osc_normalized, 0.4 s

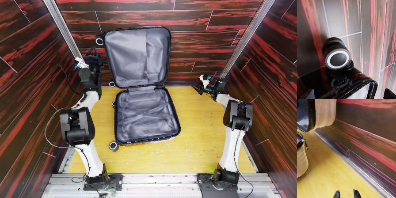R 610 -292 153, 60 78 -17, 79 -62 -2, 16. L 592 362 439, 88 -3 47, -47 -7 88, 82. Camera -46 58 797, 63 0 -78, 0 -100 -1

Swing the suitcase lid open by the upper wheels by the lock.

done
